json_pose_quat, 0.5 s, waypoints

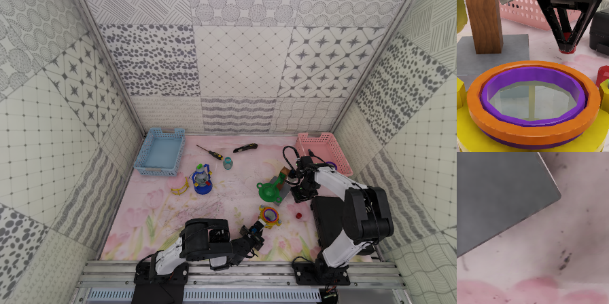R 290 -275 44, 0 -1 -100, 30 -95 0, 22. L 170 -92 56, 72 -68 -13, -69 -72 -4, 4. Camera -112 59 886, 63 0 -77, 1 -100 1
{"right": {"position": [0.290, -0.275, 0.044], "rotation": [0.003, 0.988, 0.152, -0.003], "gripper": 0.022}, "left": {"position": [0.170, -0.092, 0.056], "rotation": [0.233, 0.693, -0.291, 0.617], "gripper": 0.004}}

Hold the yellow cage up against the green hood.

{"right": {"gripper": 0.017}, "left": {"position": [0.174, -0.083, 0.064], "rotation": [0.232, 0.694, -0.269, 0.626], "gripper": 0.000}}
